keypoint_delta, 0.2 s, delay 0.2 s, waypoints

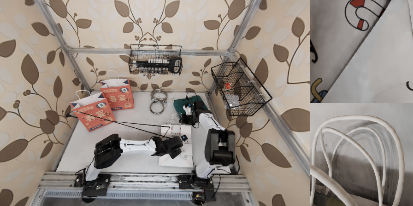R 191 795 480, -46 82 34, 89 45 10, 3. L 145 829 297, 51 81 30, 51 0 -86, 0. Camera 891, 0 77 63, 100 0 0

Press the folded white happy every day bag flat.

R500498499474488496518512500 L500500499500500502500500502
